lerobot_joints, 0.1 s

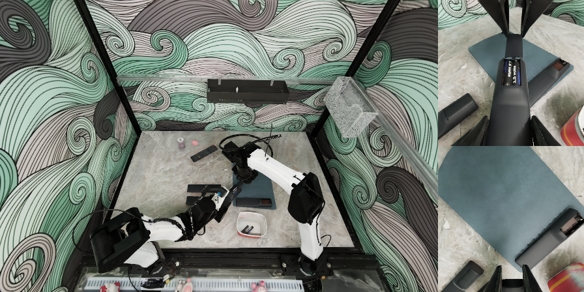R joints 41 120 107 -77 15 85, 334 -74 130, 19 -20 -96, -71 -71 1, 23. L joints -55 80 20 33 -12 -5, 234 27 97, 67 -60 -44, -67 -74 -1, 45. Camera -119 64 901, 64 -1 -77, 1 -100 2
{"right_j1.pos": 40.5, "right_j2.pos": 119.8, "right_j3.pos": 107.2, "right_j4.pos": -76.9, "right_j5.pos": 15.4, "right_j6.pos": 85.3, "right_grip.pos": 24, "left_j1.pos": -54.6, "left_j2.pos": 80.5, "left_j3.pos": 20.2, "left_j4.pos": 33.4, "left_j5.pos": -12.1, "left_j6.pos": -5.2, "left_grip.pos": 47}

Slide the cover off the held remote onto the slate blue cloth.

{"right_j1.pos": 40.4, "right_j2.pos": 119.4, "right_j3.pos": 106.7, "right_j4.pos": -76.9, "right_j5.pos": 14.8, "right_j6.pos": 85.4, "right_grip.pos": 20, "left_j1.pos": -54.6, "left_j2.pos": 80.8, "left_j3.pos": 20.3, "left_j4.pos": 33.2, "left_j5.pos": -11.8, "left_j6.pos": -5.0, "left_grip.pos": 0}
